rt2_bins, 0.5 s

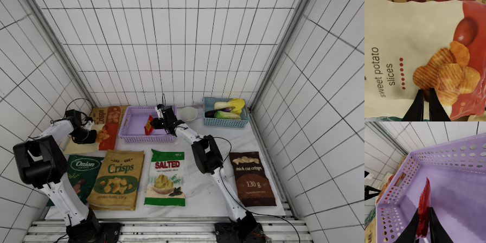R 555 123 71, 45 75 -49, 48 -66 -57, 18. L 429 457 60, 27 4 -96, 11 -99 -1, 6. Camera -54 -65 801, 65 0 -76, 0 -100 0

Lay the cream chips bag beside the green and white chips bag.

0 128 128 128 127 130 128 140 128 128 128 128 128 128 246
